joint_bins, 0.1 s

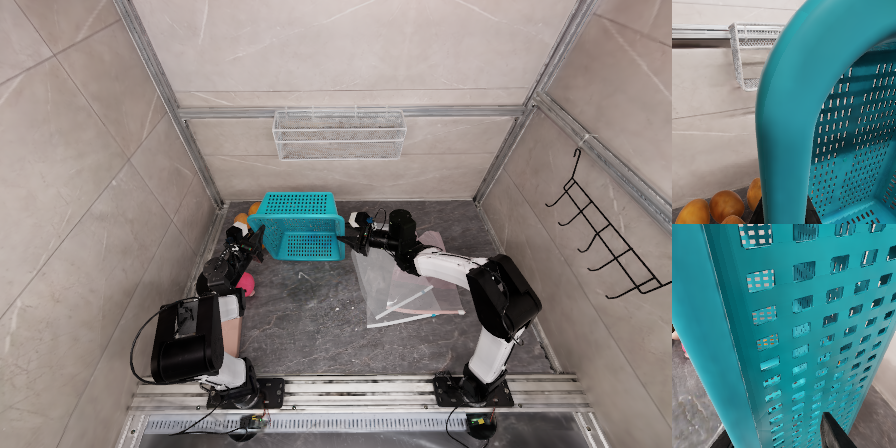R joints 30 105 62 33 -40 -18, 391 38 228, 35 93 -14, 93 -32 20, 41. L joints 12 86 23 75 35 -3, 388 288 254, 90 -39 19, -38 -92 -7, 14. Camera -128 60 879, 65 0 -76, -1 -100 -1

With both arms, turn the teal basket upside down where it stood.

126 132 143 103 118 112 101 128 128 128 128 129 128 0
